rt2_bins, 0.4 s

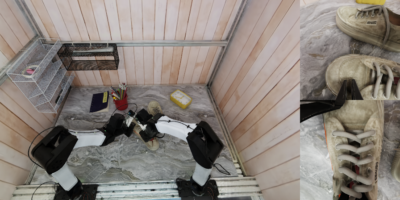R 270 -57 58, 22 15 -97, 59 -81 1, 10. L 349 30 61, 61 -53 -59, -65 -76 0, 10. Camera -134 -55 869, 64 -3 -76, -3 -100 0

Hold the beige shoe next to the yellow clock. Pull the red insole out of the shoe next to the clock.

0 126 126 159 128 128 128 255 128 128 128 128 127 128 230
